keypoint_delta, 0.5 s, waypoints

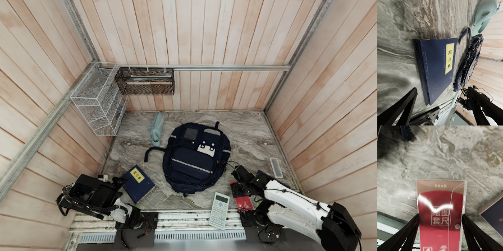R 275 868 253, -1 98 21, 99 -2 16, 76. L -344 826 255, 52 65 55, 45 -76 46, 93. Camera 888, 0 78 63, 100 0 0

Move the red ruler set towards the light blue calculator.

R498507505508493527488496515 L495464492509497496503504494
